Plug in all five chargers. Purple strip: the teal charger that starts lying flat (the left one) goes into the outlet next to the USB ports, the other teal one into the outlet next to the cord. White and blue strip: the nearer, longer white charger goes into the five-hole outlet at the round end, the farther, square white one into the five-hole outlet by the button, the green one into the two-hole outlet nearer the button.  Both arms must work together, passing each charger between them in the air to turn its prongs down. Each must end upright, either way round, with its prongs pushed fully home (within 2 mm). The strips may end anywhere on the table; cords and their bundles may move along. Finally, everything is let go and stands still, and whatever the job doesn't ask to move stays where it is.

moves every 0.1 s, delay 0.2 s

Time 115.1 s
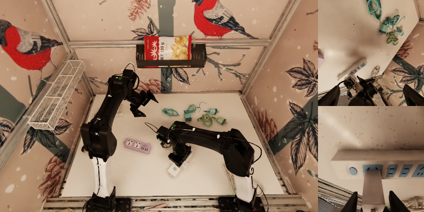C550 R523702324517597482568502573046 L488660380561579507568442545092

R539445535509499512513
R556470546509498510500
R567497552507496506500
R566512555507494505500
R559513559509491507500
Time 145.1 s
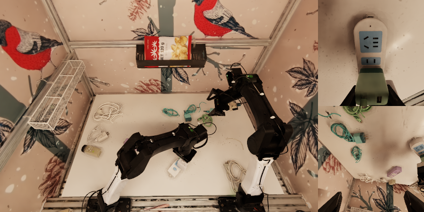C550 R561661384450584520489516402093 L526705332503600503573500432041

L499514500
L499516500
L499517499
L499519499
L499520499
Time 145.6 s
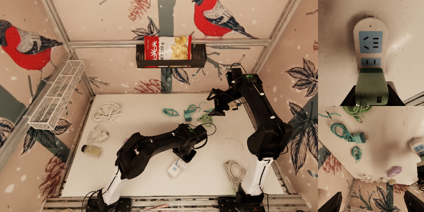C550 R561661384450584520489516402093 L526705332503600504573500432041

L499520499
L499520499
L500520499
L499520499
L499520499
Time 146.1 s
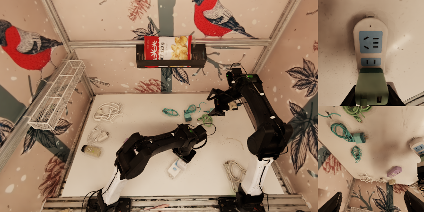C550 R561661384450584520489516402093 L526705332504600504573500432041

L499520500
L499520499
L499520499
L500511500500500501490
L500502500500500500490
L500502500500500500522
L500503500500500500522
L500503500500500500520
L500502500
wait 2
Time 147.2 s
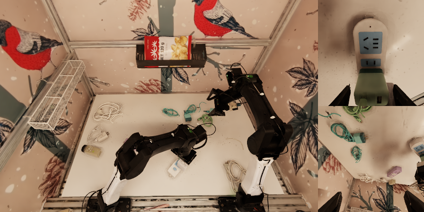C550 R561661384450584520489516402093 L526706332504600504573500432062

L500485500
L500469500
L493446504501497500525
L485430507502495499525
L456444513503487500514
L431463521504480500500
L413486525505474501500
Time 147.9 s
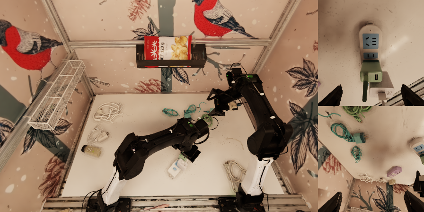C550 R561661384450584520489516402093 L526692333507600506574499433086

L413500529508471502500
L421510529514470501500
L427513530519470500500
L427514531522469500500
L427512535524468500500
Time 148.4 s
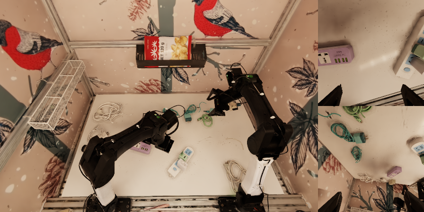C550 R561661384450584520489516402093 L491689340501599512592504461086

L426511538525467501500
L425512538526467502500
L424511538526467502500
L422511538526468503500
L423509539526469503500
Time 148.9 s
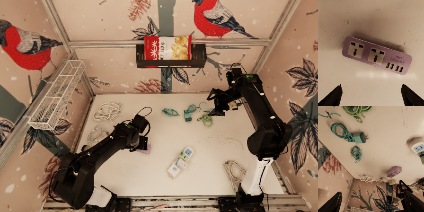C550 R561661384450584520489516402093 L459698347490595530599510503086

L424507539526469504500
L431504537525473504500
L436501536524475504500
L447501532520480504500
L455502527517483504500
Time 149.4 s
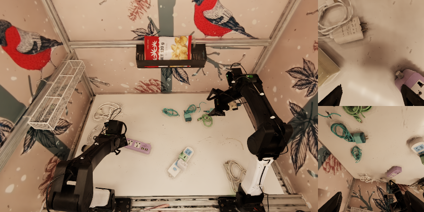C550 R561661384450584520489516402093 L429706356472586543589507544086

L471498521513489504500
L483495516510493503500
L491494513507496503500
L493496509505497503500
L493498507503497503500
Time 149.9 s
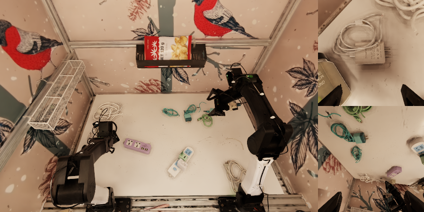C550 R561661384450584520489516402093 L418707362464579550582501558086

L493499506502497502500
L494499504502497502500
L496498503502498501500
L498497503
L499498502
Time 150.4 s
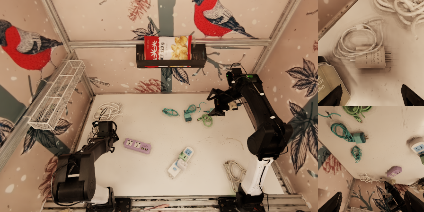C550 R561661384450584520489516402093 L416707363462578550580501559086

hold
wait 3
L500501502497500498491
L499502503495500496491
L498503504493500495494
L500504503492501493500
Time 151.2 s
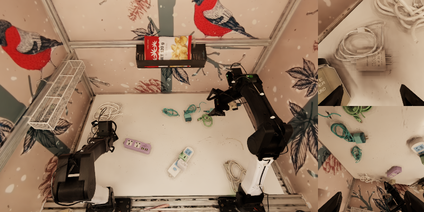C550 R561661384450584520489516402093 L415707364461577550580501561080

L503506501491502492500
L504507500490503491500
L505508500490503491500
L505508500490503490500
L505510500489503490500
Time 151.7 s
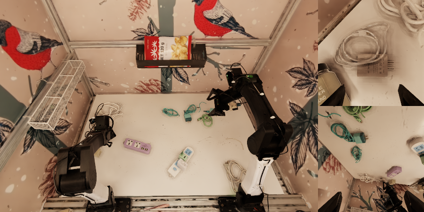C550 R561661384450584520489516402093 L413707367464582544578501562078

L504511499489503490500
L504514500490504492500
L504516500492504493500
L504519501494504494500
L503519502496504495500
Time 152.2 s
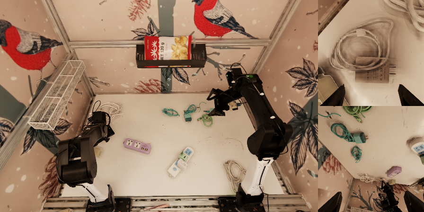C550 R561661384450584520489516402093 L412710369470589536578501563078

L502517504498504496500
L502515508500504497500
L503510507500504498500
L504506505500503498500
L504502504500503498500
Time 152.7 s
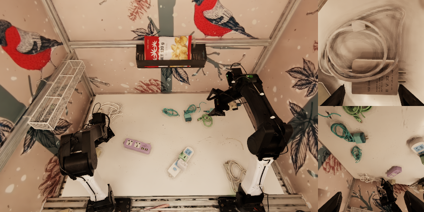C550 R561661384450584520489516402093 L411717369473591531578501563077

L505500503500503498500
L505500503500503498500
L505501502500503498500
L504501502500503498500
L503501502
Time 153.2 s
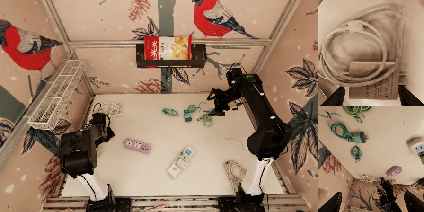C550 R561661384450584520489516402093 L411718370474591532578501562077

L502500501
hold
hold
hold
hold
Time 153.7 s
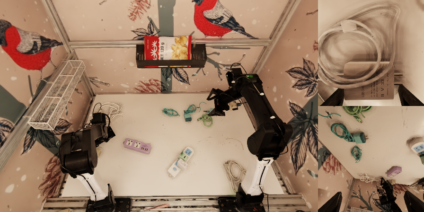C550 R561661384450584520489516402093 L412718370476591532580500560077

L500500499500499500460
L500500499500499500460
L500500499500500500460
L500500499500500500460
L500500499500500500460
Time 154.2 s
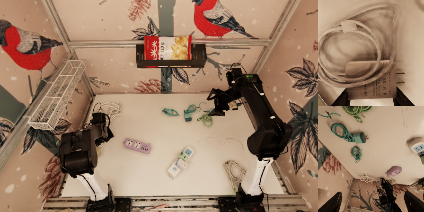C550 R561661384450584520489516402093 L412718370476591533580500560058

L500500499500499500460
L498487496
L496473494
L502447495500502502490
L508425499503504505490
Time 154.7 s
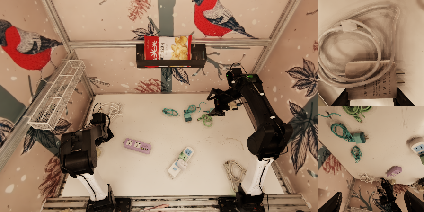C550 R561661384450584520489516402093 L412718370476592532580500560058

L524428500506514515490
L537445494507522525490
L545468486505528532490
L541480484506529537490
L534477491510528539490
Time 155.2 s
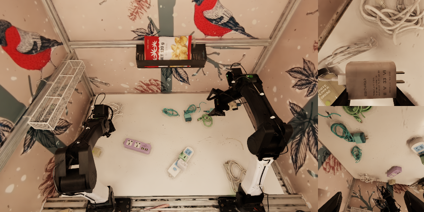C550 R561661384450584520489516402093 L421695370471585543588505547058

L532468499515528540490
L533462504518528539490
L534460505519528538490
L535460504519527538490
L537459504519527537490
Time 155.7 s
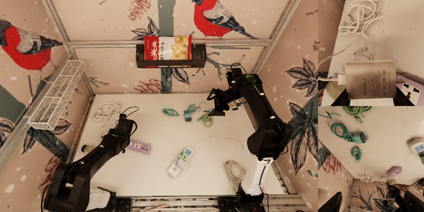C550 R561661384450584520489516402093 L440692363464567565590543506058

L547461507520526536490
L555464510521524534490
L564467513521522531490
L567471514520520529490
L569471514521518527490
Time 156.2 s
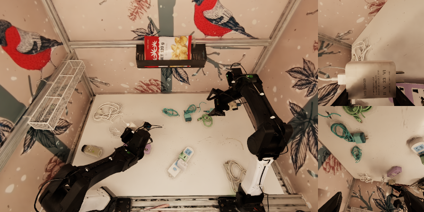C550 R561661384450584520489516402093 L463685364477537590556581481058

L570469514522518525490
L573465514522519523490
L576459515523520521490
R484500490499496500500 L579457514522521520490
R468499479498492501500 L581460511521523521490
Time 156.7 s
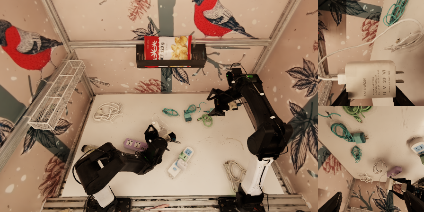C550 R561661384450584520489516402093 L491685368496518598512598482058

R456499470497489501500 L576466508518523520490
R449496464497487501500 L570470505517522519490
R457490467499489502500 L559475503514519516490
R465488471500492502500 L552478502512517513490
R481490480500496502500 L535482499509512507490
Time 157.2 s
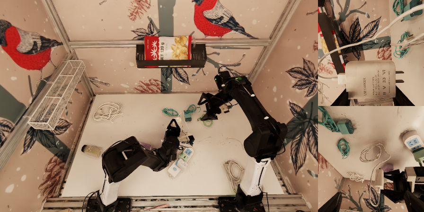C550 R546663376448585509503512401093 L518679373519504598481598499058

R490492488 L522484497507508502490
R497493493 L512487496505505499490
R498493494 L509488497504504496490
R498493494 L508488497504503495490
R498493494 L508488497504503494490
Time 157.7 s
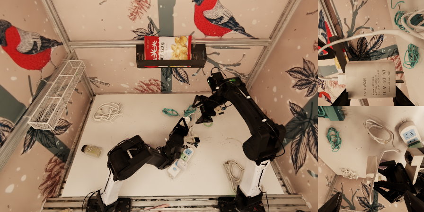C550 R541662373447585506506511401093 L525677374527503596470595506058

R498493495 L507488497504503495490
R498494496 L505490498503502496490
R498497498 L503493499502501497490
R498500499 L501496500
hold
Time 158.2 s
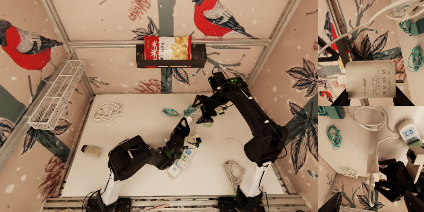C550 R541660372446584508506512401093 L527675373530499595474596509058

hold
L499502500
L499502500
L499502500
L499502500
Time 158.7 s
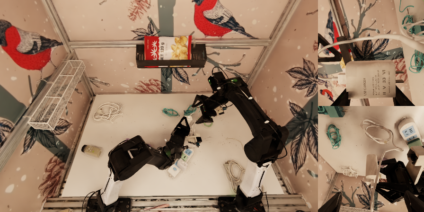C550 R541660371446584507506512401093 L527674373530497595476596510058

L499502500
L500502500
L499502500
L499502500
hold
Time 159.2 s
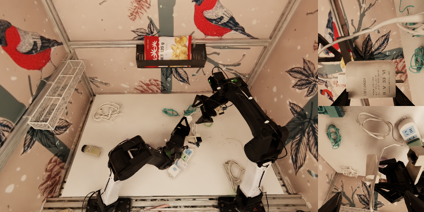C550 R541660371446584507506512401093 L527674373530497595476596510058

L499502500
L500502500
hold
hold
hold
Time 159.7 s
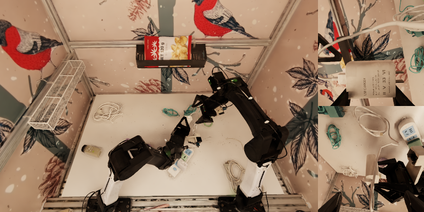C550 R541660371446584507506512401093 L527674373530497595476596510058

hold
hold
hold
hold
hold
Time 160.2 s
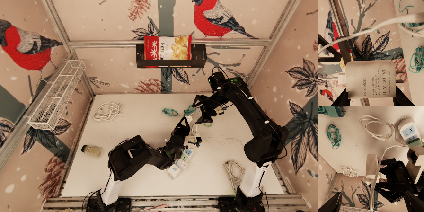C550 R541660371446584507506512401093 L527674373530498595475596510058

hold
hold
hold
hold
hold
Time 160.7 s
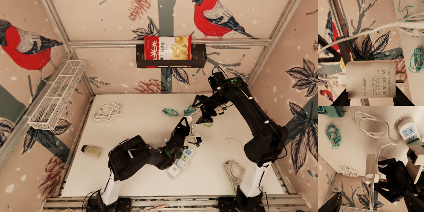C550 R541660371446584507506512401093 L527674373530498595475596510058

hold
hold
hold
hold
hold
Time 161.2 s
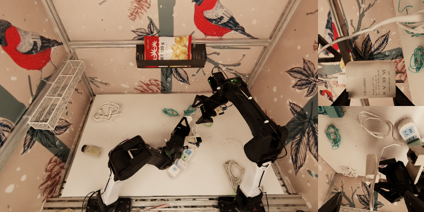C550 R541660371446584507506512401093 L527674373530498595475596510058

hold
hold
hold
hold
hold
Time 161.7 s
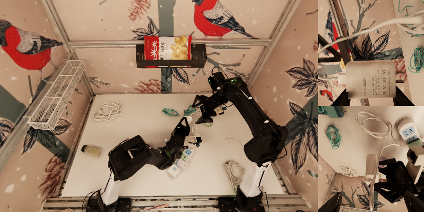C550 R541660371446584507506512401093 L527674373530498595475596510058

hold
hold
hold
hold
hold
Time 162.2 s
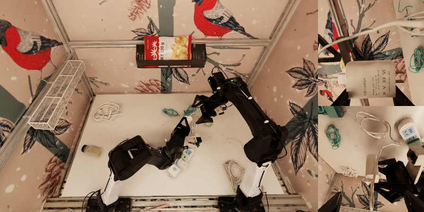C550 R541660371446584507506512401093 L527674373530498595475596510058

hold
hold
hold
hold
hold
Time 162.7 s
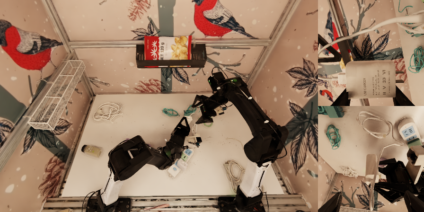C550 R541660371446584507506512401093 L527674373530498595475596510058

hold
hold
hold
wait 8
R494509500500499500470
R488517501500498500470
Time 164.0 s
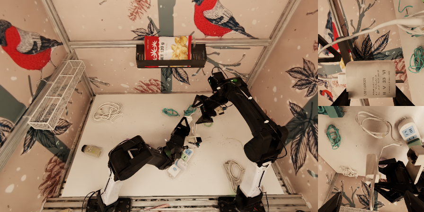C550 R541660371446584507506512401093 L527674373530498595475596510058

R483526501500498500484
R481531502
R483528505
R486523507
R491515507503502500500
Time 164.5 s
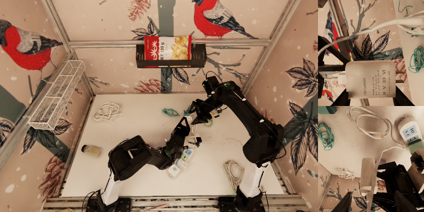C550 R535668370446584503509510401063 L527674373530498595475596510058

R496511505
R499507504
R500505503
R501505501
R501504500
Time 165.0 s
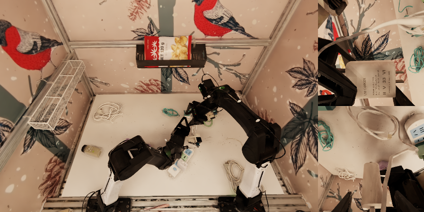C550 R533671372445584506508512401063 L527674373530498595475596510058

R501502499
hold
hold
R500498499
R500498499
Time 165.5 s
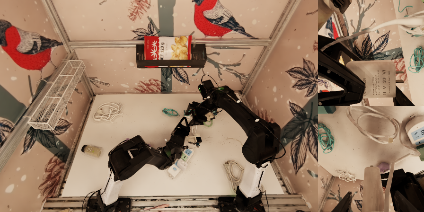C550 R533673372446584506507512401063 L527674373530498595475596510058

R500498499
R500498499
R500498499
R500498499
R500498499
R500498499
R500498499
R500498499
R500498499
R500498500
R500498500
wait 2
R500499500500500501460
R500499500500500501460
R500499500500500501460
R500499500500500501474
R500499500500500501475
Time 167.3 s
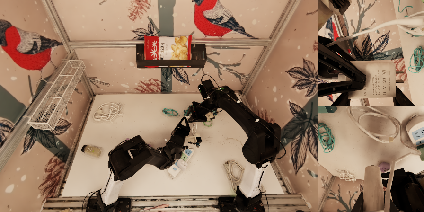C550 R533672372446584507507513401026 L527674373530498595475596510058

R500499500500500500475
L499500500500500500518
L500500500500500500518
L499500500500500500517
hold
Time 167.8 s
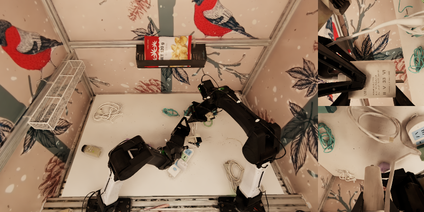C550 R533672372446584507507513401026 L527674373530498595475596510074

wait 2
L495499486
L491498471
L482491460495502498500
L474478458492503494500
R501502495501494499490 L467476480484505490500
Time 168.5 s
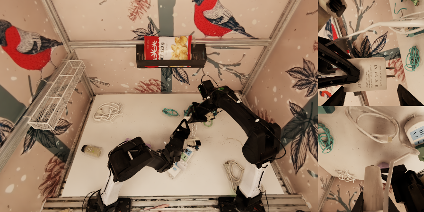C550 R533672371447584506508511401026 L526677368532500595474596509075

R503505486501488497490 L465482502478507488500
R506510472500479493490 L466499516471511489486
R509515460499471490490 L465515521465515492486
R511520448498464486490 L469523517461519492491
R514523441498460484490 L474519512460522490500
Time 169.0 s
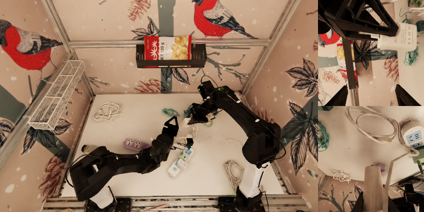C550 R533674367449586500521512403026 L510664367539512591493599490062

R517524441498460483490 L481514506458523487500
R519523444499461483490 L486512500456523485500
R518530458499469486490 L503528486451519485500
R515537471499477489490 L517545474446515486500
R513540484499486493490 L526564467441512488500
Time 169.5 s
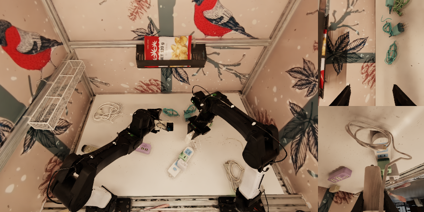C550 R535681347468593480563505422026 L497665378557540572504586449061

R508538495500492495490 L524571464438509490500
R504525500502495497490 L520564466439505490500
R502515502502497498490 L518554468441503489500
R503510500501497498490 L516547470443502488500
R504509498499497497490 L516544470444502488500
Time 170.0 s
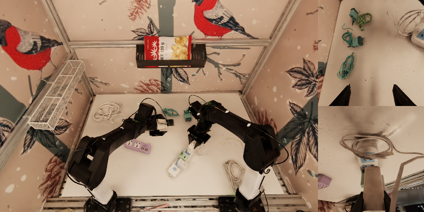C550 R537691343474594477570502429026 L507690369568567528505534406061

R504508496498497497490 L515538470449502489500
R505508495498498497490 L514531472453502490500
R504507495498498497490 L511521475461502491500
R503506496498499497490 L509514479467502492500
R501504498 L504505482476502493500
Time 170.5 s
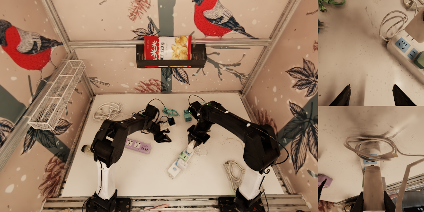C550 R537693343475594477571502430026 L512708363575566489506477403061

R501503498 L501499486484501495500
R501503499 L499495488489501496500
R501502499 L499494491492501497500
R501502498 L498495492493501498500
L498496493494501498500
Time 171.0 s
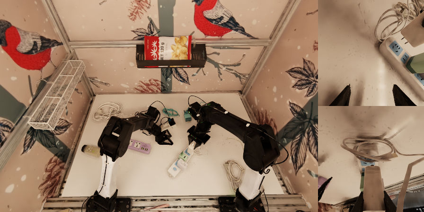C550 R538693343476594476572501430026 L514710360577561480505463407061

L498497494495501499500
L499498496496501499500
L499500497
L500501498
L499502499
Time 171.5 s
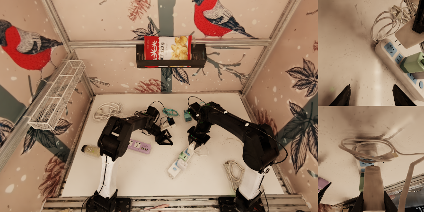C550 R538693343476594475572500430026 L514708358578558476504457410061

L499502500
hold
hold
hold
hold
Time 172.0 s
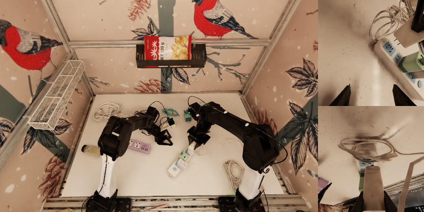C550 R538693343476594475572500430026 L513708358578558475503457410061

R498502501501499501490
R496504502502498501490
R496505502
R496506503502498501490
R496506504
R497506504
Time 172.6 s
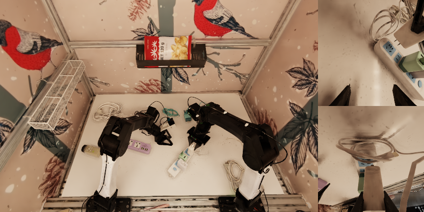C550 R538694342477594475572499431026 L513708358578558475503457410061

R497505504
R497504504
R497503504
R497503504
R497503503
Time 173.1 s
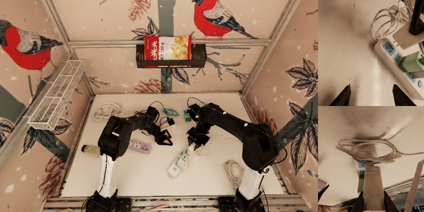C550 R538695342477594475572500431026 L513708358578558475503457410061

R498502502
hold
hold
hold
hold
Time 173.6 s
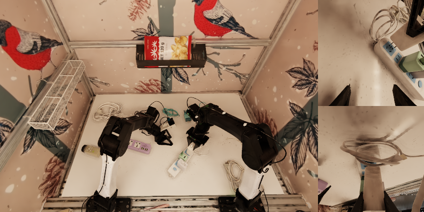C550 R537696343476594476573501432026 L513708358578558475503457410061

R500501499
R500503499
R500504499
R500504500
R500504501
R499504501
R499504501
